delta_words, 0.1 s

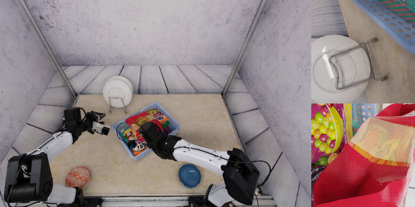R -46 698 438, -29 57 77, -28 -82 50, 53. L -304 727 531, 46 53 71, -27 85 -45, 46. Camera 893, -1 75 66, 100 1 0

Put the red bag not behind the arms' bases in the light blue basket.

R left 26 up 22 away 9 tipaway 4 cw 3 tipleft 5 close 39 L left 11 up 1 near 4 ccw 1 open 1
